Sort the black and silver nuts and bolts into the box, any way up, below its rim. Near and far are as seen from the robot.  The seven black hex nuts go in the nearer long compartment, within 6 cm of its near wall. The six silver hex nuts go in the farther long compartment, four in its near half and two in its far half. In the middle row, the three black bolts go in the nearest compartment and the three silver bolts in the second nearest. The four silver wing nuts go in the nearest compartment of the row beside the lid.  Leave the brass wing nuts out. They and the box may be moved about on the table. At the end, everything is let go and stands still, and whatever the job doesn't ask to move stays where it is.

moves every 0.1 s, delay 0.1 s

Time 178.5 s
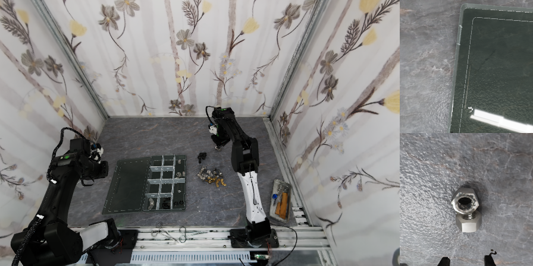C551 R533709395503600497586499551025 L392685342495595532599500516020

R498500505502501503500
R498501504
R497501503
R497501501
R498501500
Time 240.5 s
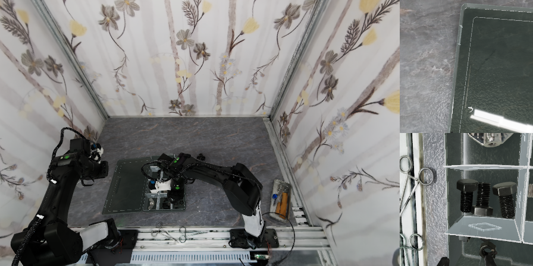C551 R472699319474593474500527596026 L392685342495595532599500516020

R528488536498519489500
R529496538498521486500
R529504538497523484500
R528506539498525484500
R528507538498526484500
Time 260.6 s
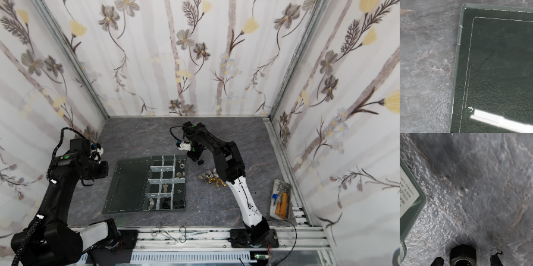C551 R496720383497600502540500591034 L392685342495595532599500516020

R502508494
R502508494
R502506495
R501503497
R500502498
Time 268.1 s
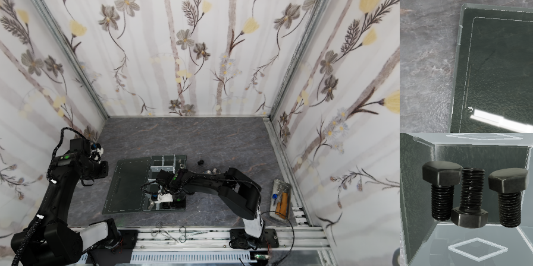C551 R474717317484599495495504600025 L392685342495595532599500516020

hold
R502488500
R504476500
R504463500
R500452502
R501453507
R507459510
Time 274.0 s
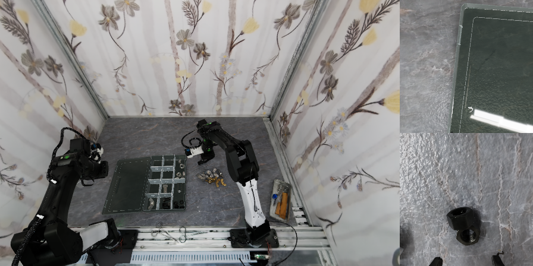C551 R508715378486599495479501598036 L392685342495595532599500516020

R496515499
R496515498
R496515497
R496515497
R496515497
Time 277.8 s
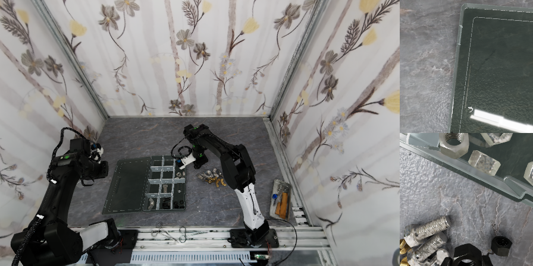C551 R497707360495599488450508586021 L392685342495595532599500516020

R489470466502472497490
R490471467501472497490
R490472467501472498490
R489473468500472498490
R489474467500472498490
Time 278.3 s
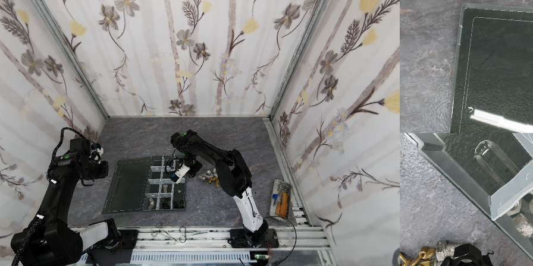C551 R490704346505599484425514564021 L392685342495595532599500516020

R489475467499473499490
R489478465498473499490
R490481464497473499490
R489483463497473499490
R488488462496475498490
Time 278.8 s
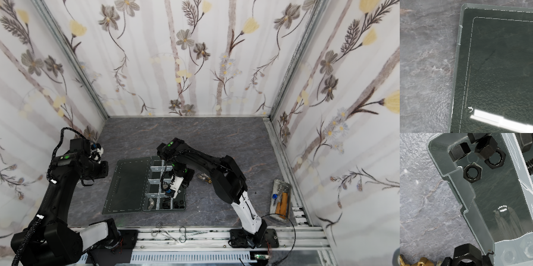C551 R483701331512598482408517535021 L392685342495595532599500516020

R488491462495476498490
R489498464495480498490
R490505466495484498490
R495504476496490498490
R499510486497494499490
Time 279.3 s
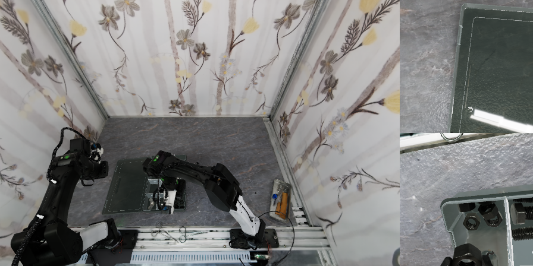C551 R477701318517597482403519512021 L392685342495595532599500516020

R502516494498497499490
R502519497
R500516498
R498513499
R499510499
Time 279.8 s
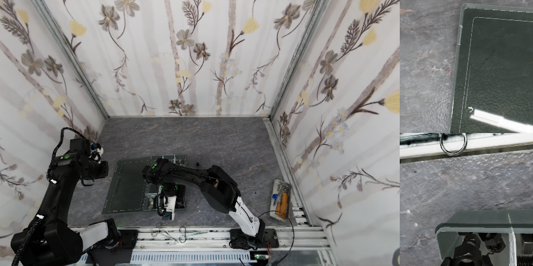C551 R477708315519596481403521508021 L392685342495595532599500516020

R499509498
R500508498
R500508497
R500508496
R500506496
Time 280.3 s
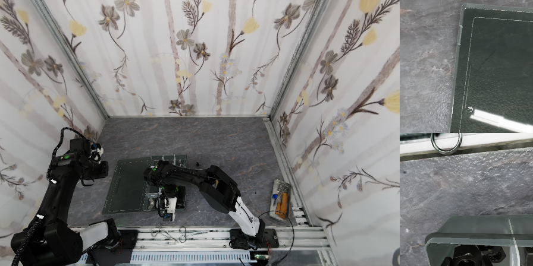C551 R477711315519597482402520508021 L392685342495595532599500516020

R500503497
R500500498
R501499498
R501499497
R501498497
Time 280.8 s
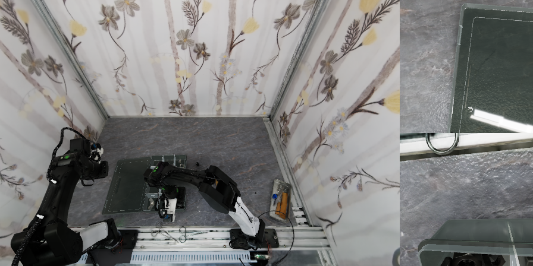C551 R477713315518597482402520508021 L392685342495595532599500516020

R502499497
R502499498
R502499498
R502499498
R502499499
R502499499
hold
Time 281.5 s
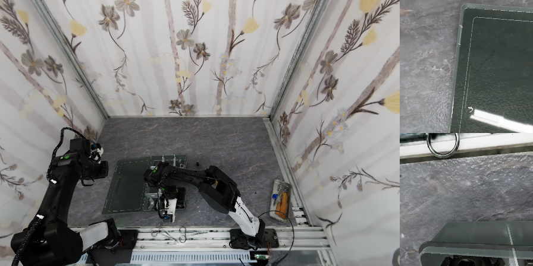C551 R477713314518596481402520508021 L392685342495595532599500516020

hold
hold
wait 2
R500499501500500500514
R500500501500500500505
R499499501
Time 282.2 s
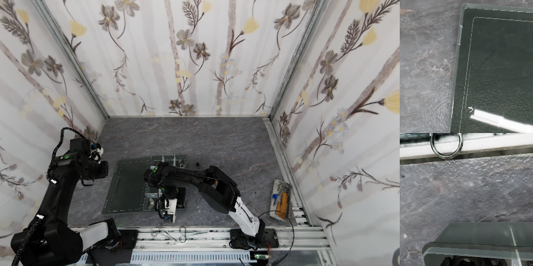C551 R477712314519596481402521507029 L392685342495595532599500516020

R499500501
hold
hold
hold
R498489504
R498478506
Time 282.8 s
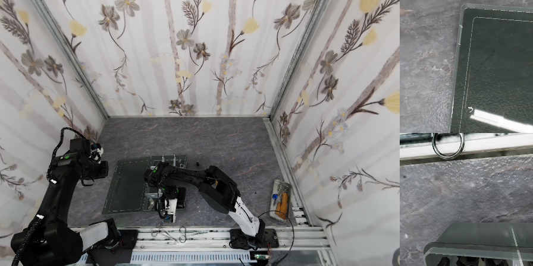C551 R478712314519596481402521507025 L392685342495595532599500516020

R499466506
R503460504
R510466509501507498500
R515472516503514498500
R518480522504521497500
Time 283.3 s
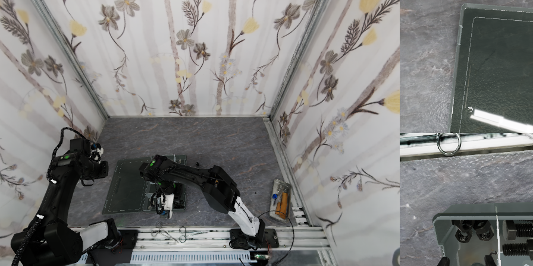C551 R476701316518597481402520510025 L392685342495595532599500516020

R516482526507525497500
R513482527509526498500
R511484527510527499500
R511486526510528498500
R511486526510528498500
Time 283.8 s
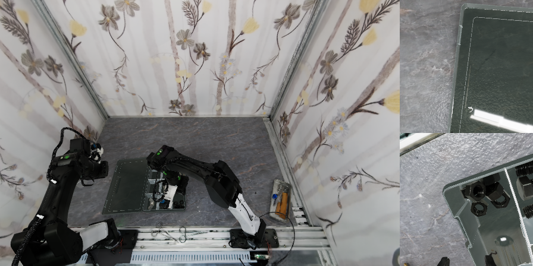C551 R481700324518596480410524536025 L392685342495595532599500516020

R510486526510529498500
R510487525510529498500
R510489525510529498500
R510491524510529498500
R509491524510529499500
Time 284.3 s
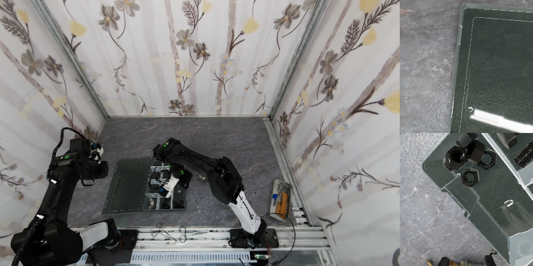C551 R485699333516597481430524568025 L392685342495595532599500516020

R507492525511529499500
R506492526511529500500
R505493527512529500500
R505493527512529501500
R504494527512529501500
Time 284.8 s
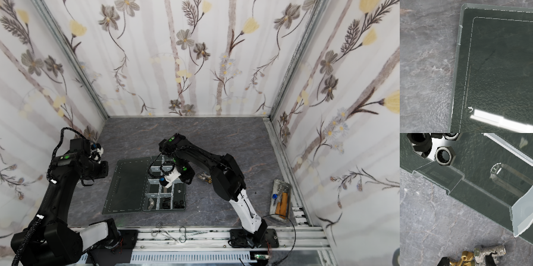C551 R488699338515597483455523586025 L392685342495595532599500516020

R504494527512530501500
R504495527511530501500
R505495528511530502500
R505495528511530502500
R504496529511530501500
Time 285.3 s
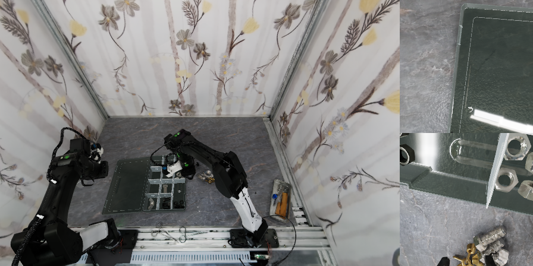C551 R491699346512598485490516598025 L392685342495595532599500516020

R504497528511529501500
R504498528511529501500
R504499529511530501500
R505500530510530501500
R505501530510530501500
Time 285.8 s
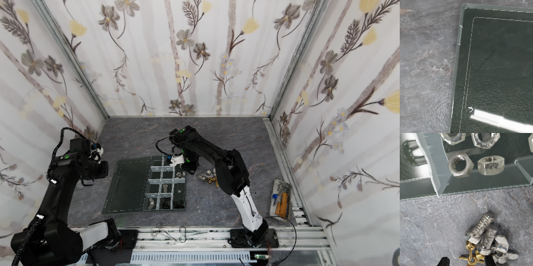C551 R494700352509599488523510597025 L392685342495595532599500516020

R504502531510530502500
R504504532510530502500
R504505532509530502500
R504506533509531501500
R505507533509531501500
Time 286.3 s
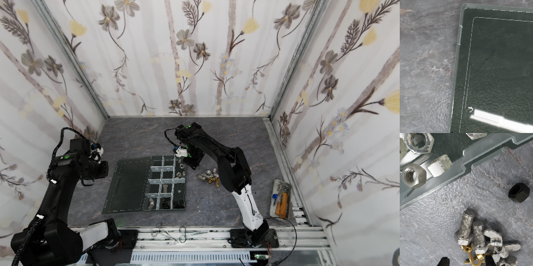C551 R497701359506599490555505584025 L392685342495595532599500516020

R504506534509531502500
R505506534509529502500
R504506534509527502500
R503506530508522502500
R502506526508519502500
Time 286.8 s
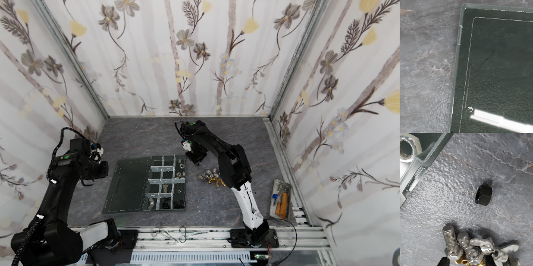C551 R500705367504600492578502562025 L392685342495595532599500516020

R500505523508515502500
R500505522507514502500
R501507520507512502500
R502508520506512501500
R502508519506512501500
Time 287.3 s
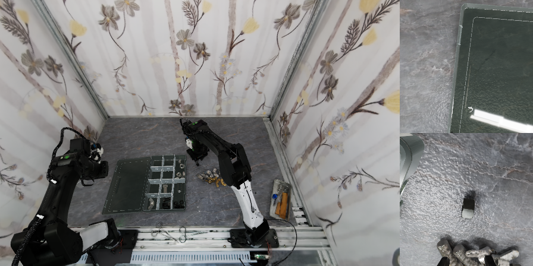C551 R501707370502600494586501551025 L392685342495595532599500516020

R502508517505510501500
R501506515505507501500
R501503513505505501500
R500502512505504501500
R501502511505504501500
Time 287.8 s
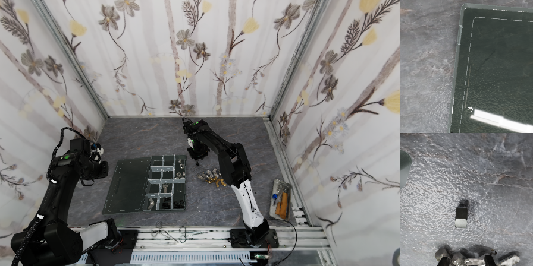C551 R501708372502600495589501546025 L392685342495595532599500516020

R501502511505503500500
R501502509504503500500
R501500507503502500500
R501500504
R502500502
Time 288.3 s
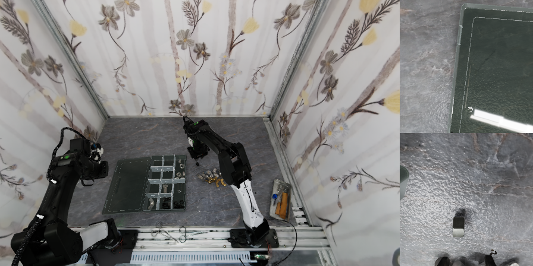C551 R501709374500600498590500543025 L392685342495595532599500516020

hold
hold
hold
hold
R496509496500502500500
R493517493500504500500
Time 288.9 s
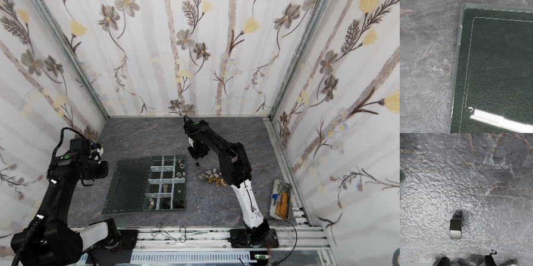C551 R501709374501600499590500543025 L392685342495595532599500516020

R491518492500505500500
R491515497501504501500
R489512500503502502500
R491511501
R493511501
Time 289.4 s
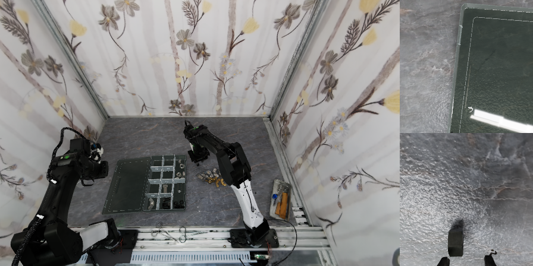C551 R501717372502600497593499537025 L392685342495595532599500516020

R493508501
R494507500
R494510500
R494512500
R494515500
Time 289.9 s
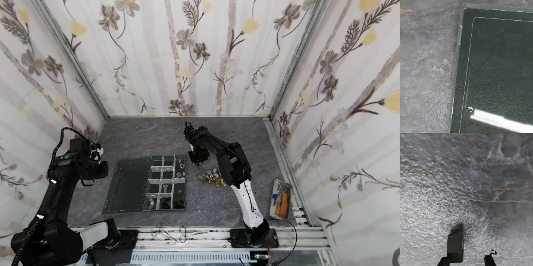C551 R501717372502600498593499537025 L392685342495595532599500516020

R494517500
R494517500
R494517500
R494517500
R494517500
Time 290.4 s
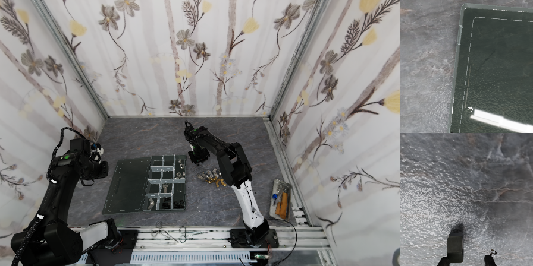C551 R501717372501600498593499537025 L392685342495595532599500516020

R494517500
R494517500
R494517500
R494517500
R494517500
R494517500
R494517500
R494517500
R494517500
R494511500
R494505500
R494498500
R494491500
R494492500
R493493501
R494496499
R495497499
R494497499
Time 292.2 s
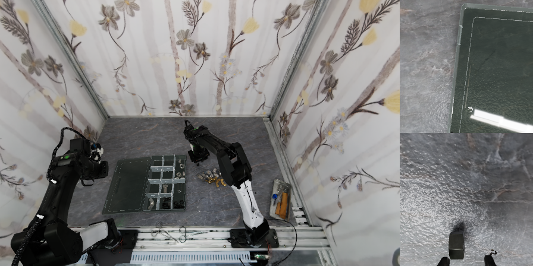C551 R501716373501600499593499537025 L392685342495595532599500516020

R494497499
R495498499
R497500499
hold
hold
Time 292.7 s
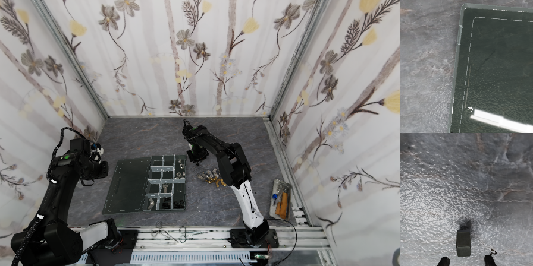C551 R500715373501600499593500538025 L392685342495595532599500516020

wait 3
R499503500
R497508499
R498511500
R498514499
R499515498
R500516497
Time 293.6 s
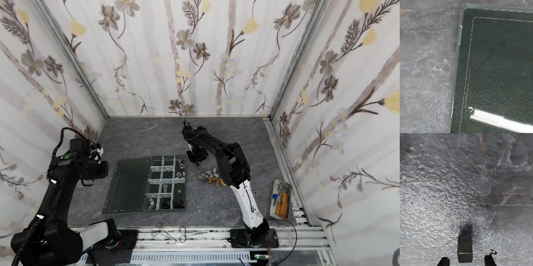C551 R499717373501600499593500538025 L392685342495595532599500516020

R501516497
R501516497
R501512498
R500509498
R500507498
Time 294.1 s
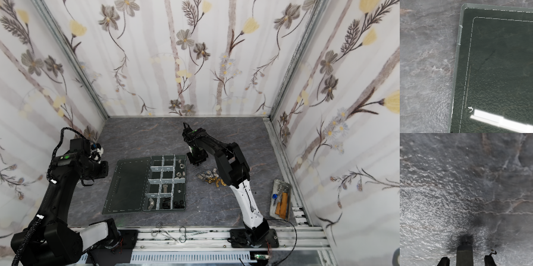C551 R499720372501600499593499538025 L392685342495595532599500516020

R501506498
R501506497
R501506497
R501506497
R500504498
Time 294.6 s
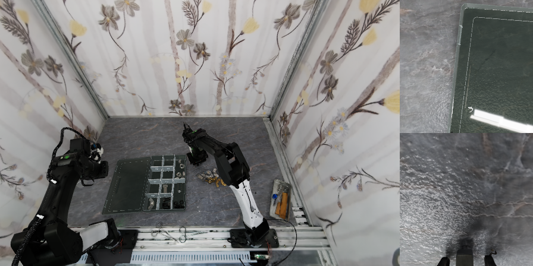C551 R500721372501600499593499538025 L392685342495595532599500516020

R500502499
hold
hold
hold
R500500499499500500474
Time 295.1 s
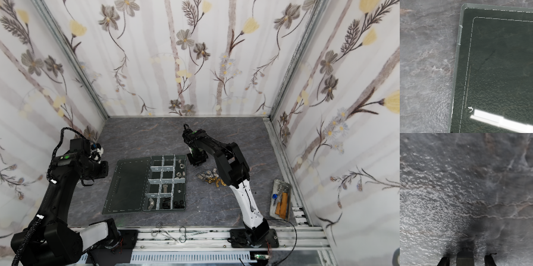C551 R499722372501600499593499538025 L392685342495595532599500516020

R500500500499500500474
R500500500500500500489
R499500501500500500489
R499500501500500500489
R499488500
R499476500
R496463494500496500490
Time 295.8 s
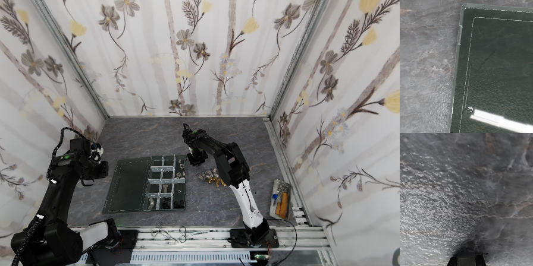C551 R499721372502600498593499538012 L392685342495595532599500516020

R495455488501493500490
R493455477501487499490
R492452470502482499490
R490450467504477500490
R490453465505474500490
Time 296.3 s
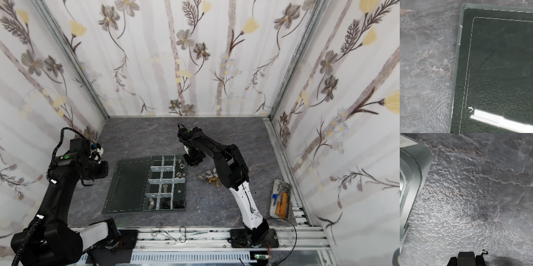C551 R494711365503600497586499551012 L392685342495595532599500516020

R493462463504473498490
R495470463503472497490
R496475465503472497490
R496476466503472497490
R495476467503473498490
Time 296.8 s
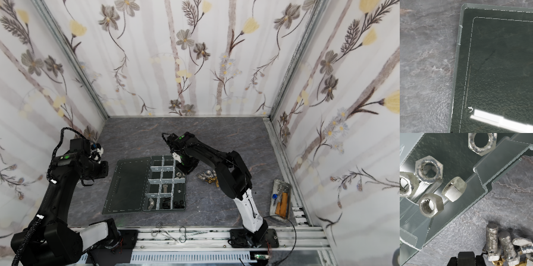C551 R489704350507600500563496577012 L392685342495595532599500516020

R494476467503473498490
R495479466503472498490
R495480465502472498490
R495482464502472498490
R494483464502473498490
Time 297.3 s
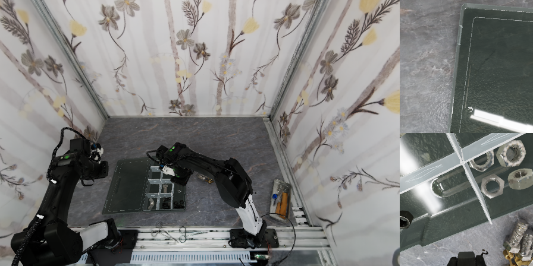C551 R484702337510599503536494593012 L392685342495595532599500516020

R494486462502474498490
R493488461502475498490
R494493463502479498490
R494497467501482499490
R498495480502489500490
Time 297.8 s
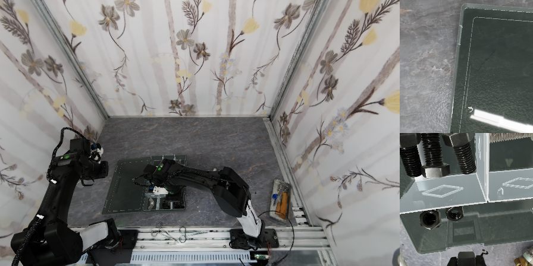C551 R478703319514599506502494600012 L392685342495595532599500516020

R500501492502494502490
R501506500502498503490
R502509502502499503490
R501507503502499503490
R500504504502499504490
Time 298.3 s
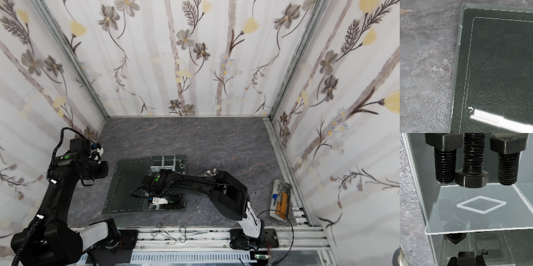C551 R478709316515599506497494600012 L392685342495595532599500516020

R501502504502499503490
R502501504502499503490
R502500504502499503490
R503501504502499503490
R503500504502499503490
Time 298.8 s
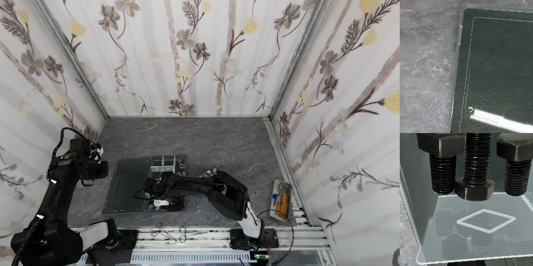C551 R478712316513599507497493600012 L392685342495595532599500516020

R504500503
R505499502
R505496501
R505496500
R506495500
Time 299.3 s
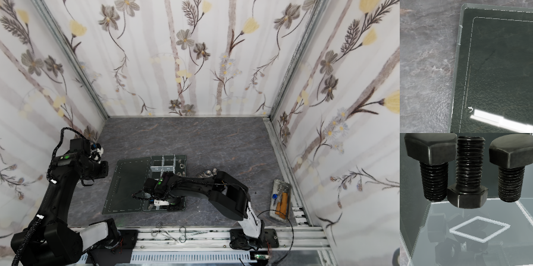C551 R478714317512599509496491600012 L392685342495595532599500516020

R506495500
R506495499
R505495499
R503495498
R501495499
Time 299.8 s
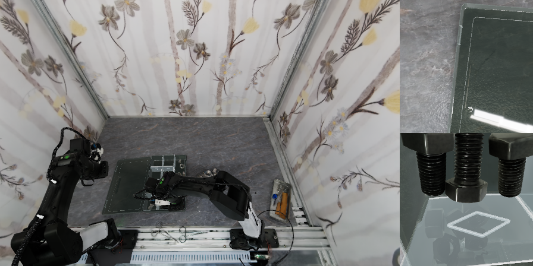C551 R480714317512599509496492600012 L392685342495595532599500516020

R499496500
R498496501
R497497501
R497497501
R497498501
